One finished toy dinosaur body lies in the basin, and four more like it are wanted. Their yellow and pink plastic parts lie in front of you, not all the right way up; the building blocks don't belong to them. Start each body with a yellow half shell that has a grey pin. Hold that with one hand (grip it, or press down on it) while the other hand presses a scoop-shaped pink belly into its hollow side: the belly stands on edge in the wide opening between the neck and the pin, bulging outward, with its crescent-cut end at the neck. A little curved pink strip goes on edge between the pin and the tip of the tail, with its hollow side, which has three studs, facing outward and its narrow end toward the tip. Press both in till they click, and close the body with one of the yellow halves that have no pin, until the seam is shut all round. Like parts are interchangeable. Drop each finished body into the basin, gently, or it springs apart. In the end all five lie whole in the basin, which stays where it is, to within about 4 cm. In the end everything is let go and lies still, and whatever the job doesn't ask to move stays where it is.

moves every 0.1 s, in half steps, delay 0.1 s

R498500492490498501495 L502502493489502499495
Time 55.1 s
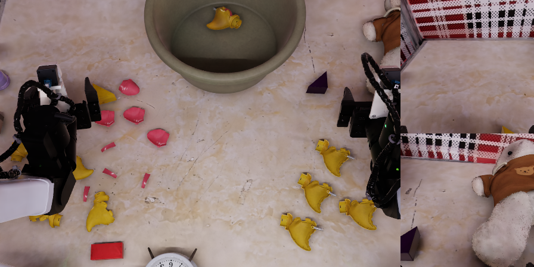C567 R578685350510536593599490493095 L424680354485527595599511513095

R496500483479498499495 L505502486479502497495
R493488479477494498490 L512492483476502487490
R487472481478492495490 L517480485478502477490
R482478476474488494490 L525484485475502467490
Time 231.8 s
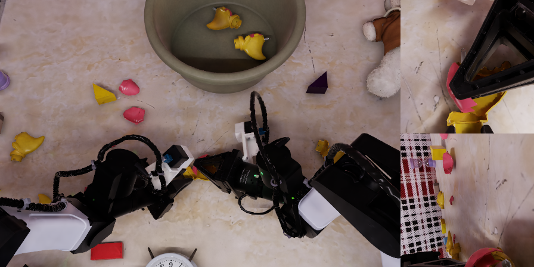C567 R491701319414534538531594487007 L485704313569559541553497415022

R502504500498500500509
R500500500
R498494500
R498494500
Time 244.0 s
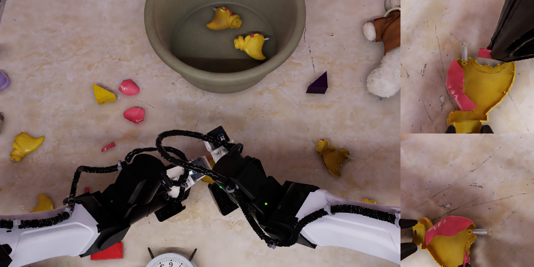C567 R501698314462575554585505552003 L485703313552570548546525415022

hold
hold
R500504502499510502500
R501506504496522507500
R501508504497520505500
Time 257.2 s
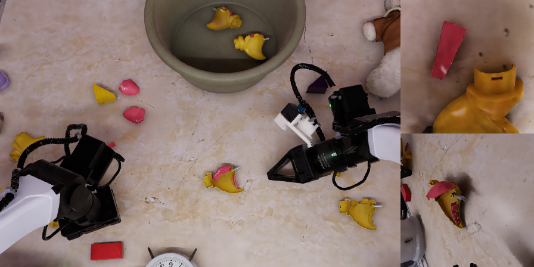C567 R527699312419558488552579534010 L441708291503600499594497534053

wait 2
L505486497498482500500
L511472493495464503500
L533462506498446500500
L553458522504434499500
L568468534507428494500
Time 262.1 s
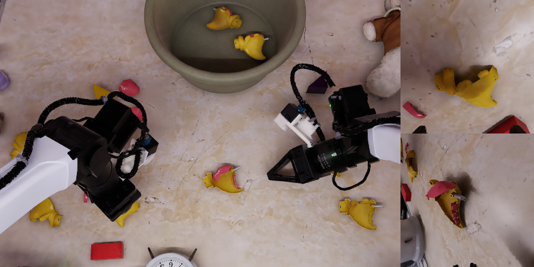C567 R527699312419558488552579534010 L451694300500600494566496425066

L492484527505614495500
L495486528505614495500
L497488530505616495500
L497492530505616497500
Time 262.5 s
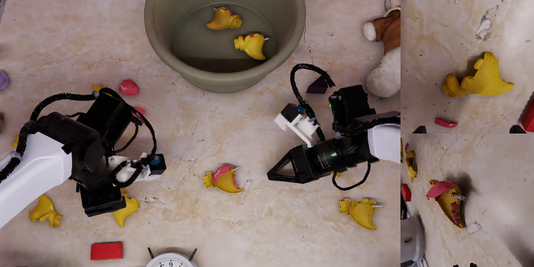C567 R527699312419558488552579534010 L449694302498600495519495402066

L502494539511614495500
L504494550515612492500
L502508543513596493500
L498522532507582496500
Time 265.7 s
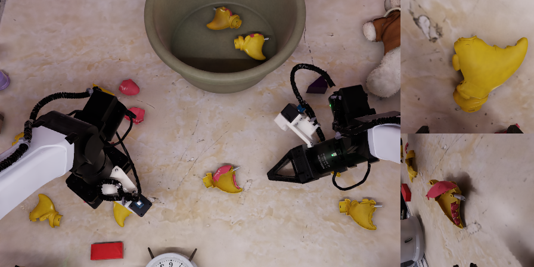C567 R527699312419558488552579534010 L447701308498600497438497422060

L493540496499504502490
L492538492499502502490
L492530494499502502490
L492526492499502502491
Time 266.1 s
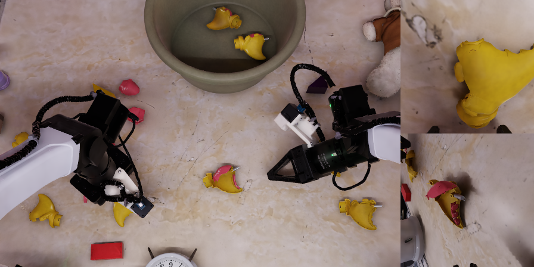C567 R527699312419558488552579534010 L448705309498600498436497423044

L492518492499502502495
L491516490
L491514488
L490514486
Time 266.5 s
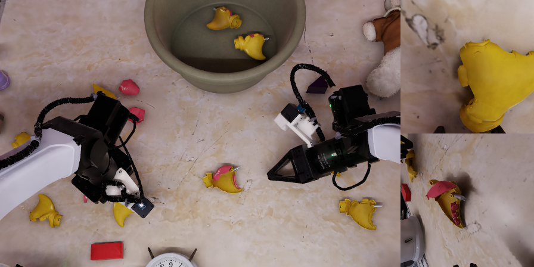C567 R527699312419558488552579534010 L448706310499600499436499423037

L488514484495500503500
L488514484495500503500
L490512484495500503500
L490512484495500505500
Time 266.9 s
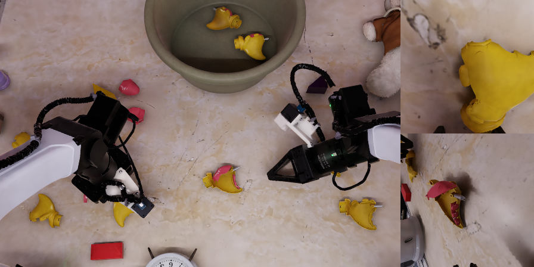C567 R527699312419558488552579534010 L448706310499600499436499423037

L490512484495500505495
L490512484495500505495
L490512486495500503490
L491512488497500503490
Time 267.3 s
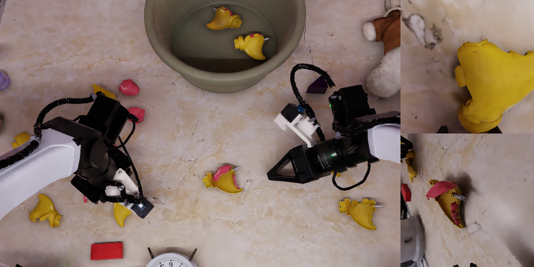C567 R527699312419558488552579534010 L447707309498600499436498423031

L494512491499500502490
L497512495499500502490
L499510496500500502490
L500510498500500500491
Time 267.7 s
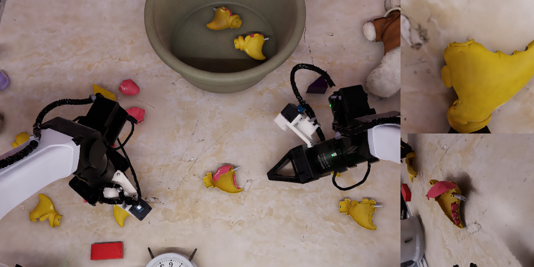C567 R527699312419558488552579534010 L446707308497600497436495423017

L501510498502500500492
L502510500502500500495
L502510500502500500495
L502510500502500500505
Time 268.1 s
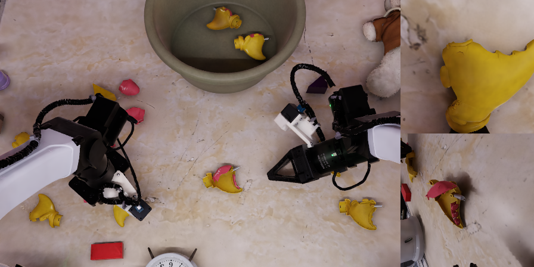C567 R527699312419558488552579534010 L446707308497600496436495423016

L502510500
L502510500
L502510500
L502510500
L502510500
L502510500
L502510500
L502512500502500500515
L502514500502500500515
L500514498500500500509
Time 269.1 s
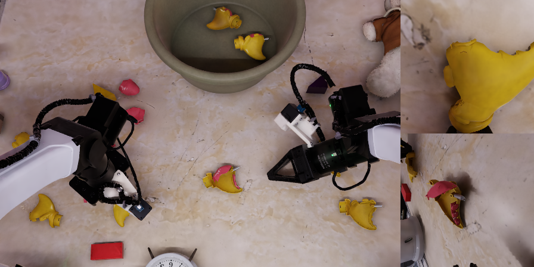C567 R527699312419558488552579534010 L447707309498600498436497423025

L494514491
L494514491
L494514491
L494514491
L494514491
L494514491
L494514491
L494514491497500505495
L494514491497500503495
L496514491499500502492
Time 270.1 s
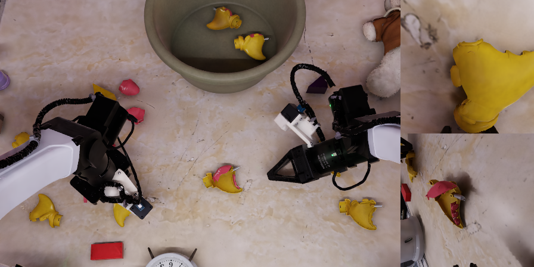C567 R527699312419558488552579534010 L447707309498600498436497423027

L496514493499500502492
L497514495499500502492
L499514496500500502492
L501514498500500500493
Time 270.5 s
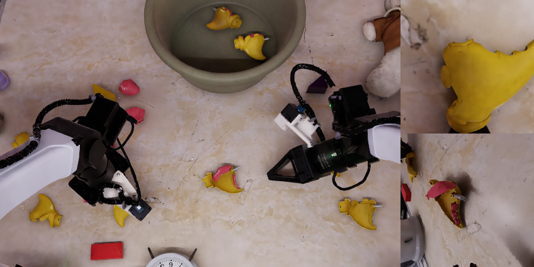C567 R527699312419558488552579534010 L446707308497600497436496423017

L501514498500500500493
L501514498500500500495
L501514498500500500506
L501512498
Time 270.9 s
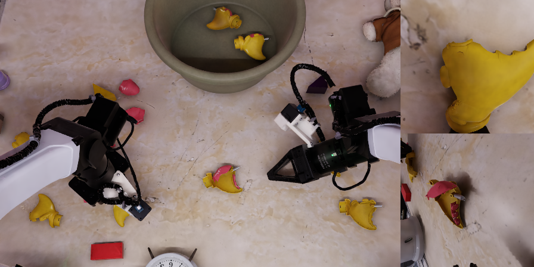C567 R527699312419558488552579534010 L446707308497600497436495423016

L501514498
L501514498
L501514498
L501514498
L501514498
L501514498
L501514498
L502500500500502500523
L502486501500502500523
L500484498499502502514
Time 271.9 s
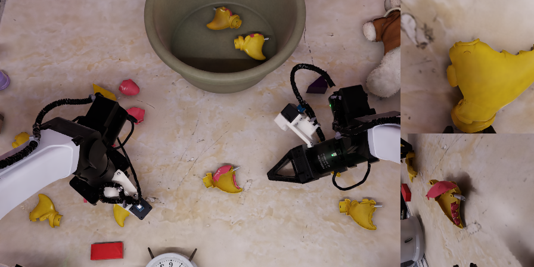C567 R527699312419558488552579534010 L447707309498600498436497423032

L500482498
L500484500
L500486502
L500496500
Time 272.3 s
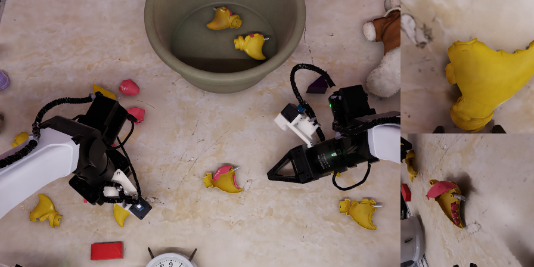C567 R527699312419558488552579534010 L447706309498600497436496423039

L500502502
L500508502
L500512502
L500512500
L500512498
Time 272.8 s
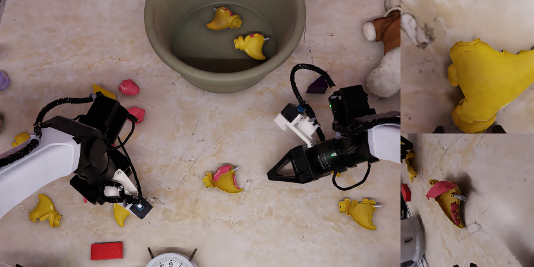C567 R527699312419558488552579534010 L447707309498600497436496423039

L500508498
L499506496
L499502496
L499502496
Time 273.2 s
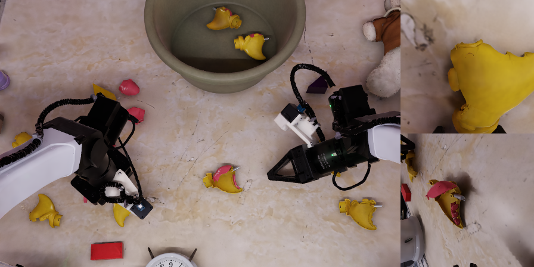C567 R527699312419558488552579534010 L447708309498600497436496423039

L499502496
L499502496
L499502496
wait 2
L498500500500500502495
L498500500500500500495
L498500500500500500490
L500500500500500500490
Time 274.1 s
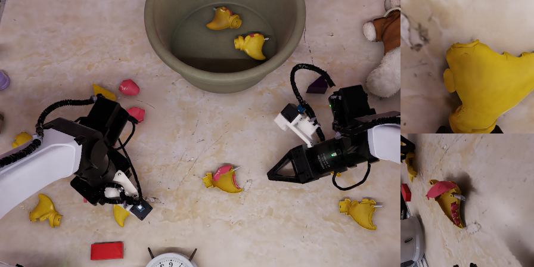C567 R527699312419558488552579534010 L446708309497600497436496423033

L500500500500500500490
L500500500500500500490
L500500500500500500490
L500500500500500500490
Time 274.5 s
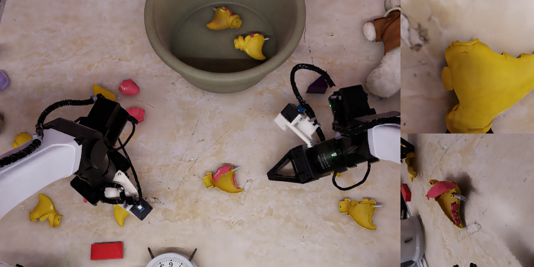C567 R527699312419558488552579534010 L446708309497600497436496423021

L500500500500500500495
L500500500500500500495
L500500500500500500495
L500500500500500500505
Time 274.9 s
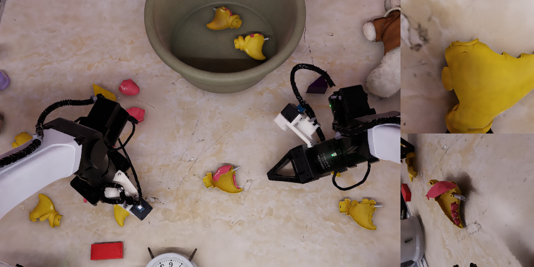C567 R527699312419558488552579534010 L446708309497600497436496423021

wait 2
L487476481494492508500
L473452459485486516500
L494430467491466521500
L522414482503452522500
L550418494514440521500
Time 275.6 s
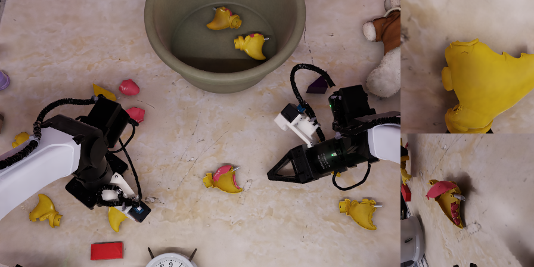C567 R527699312419558488552579534010 L445703305491599492442488419021

L555426490517430520500
L554434486519424520500
L556440486521422519500
L561450489525420518500
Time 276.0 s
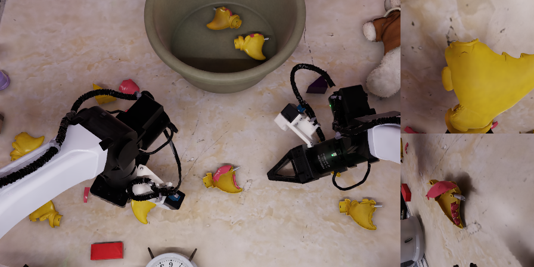C567 R527699312419558488552579534010 L457693305484599499465493407021

L564454490529420515500
L569456495536418512500
L574458500541418506500
L594466505542422496500
